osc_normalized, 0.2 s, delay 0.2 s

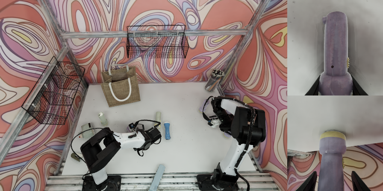R 268 -468 72, -36 -61 -71, 86 -51 0, 59. L 236 127 19, 45 29 -84, 53 -85 -1, 45. Camera -94 65 882, 63 1 -78, -1 -100 -2

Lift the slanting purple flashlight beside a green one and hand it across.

[0.040, 0.072, 0.139, 0.013, -0.001, 0.003, -0.25, 0.006, -0.003, 0.161, -0.021, -0.005, -0.055, 1.00]
